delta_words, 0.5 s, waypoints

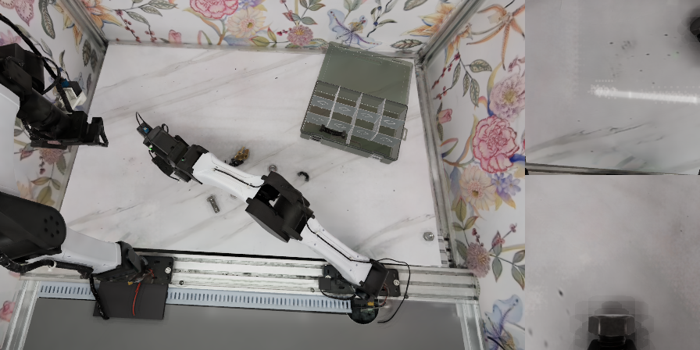R -296 774 326, -55 72 43, 62 0 79, 15. L -424 594 272, 0 100 -1, 100 0 5, 95. Camera 792, 0 95 31, 100 0 0

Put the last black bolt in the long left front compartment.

R right 166 up 98 away 16 tipnear 7 ccw 7 tipright 13 close 15 L right 0 tipaway 0
